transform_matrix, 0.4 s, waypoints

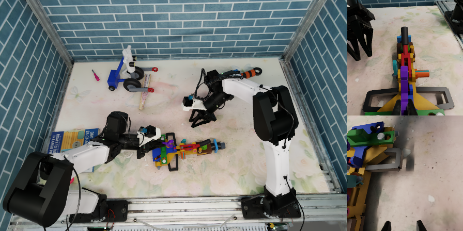R 327 -48 56, -32 64 -70, 95 20 -25, 28. L 216 76 98, 7 -92 -38, -100 -6 -4, 8. Camera -100 31 833, 51 0 -86, -2 -100 -1
right matrix: 0.023 0.946 -0.322 0.327 0.741 0.200 0.641 -0.048 0.671 -0.254 -0.697 0.056; gripper: 0.028
left matrix: -0.012 -0.997 0.072 0.216 -0.381 -0.062 -0.922 0.076 0.924 -0.039 -0.380 0.098; gripper: 0.008

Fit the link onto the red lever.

right matrix: 0.101 0.871 -0.481 0.304 0.796 0.219 0.564 -0.055 0.596 -0.440 -0.672 0.052
left matrix: 0.029 -0.997 0.076 0.213 -0.381 -0.082 -0.921 0.080 0.924 -0.003 -0.382 0.079; gripper: 0.000
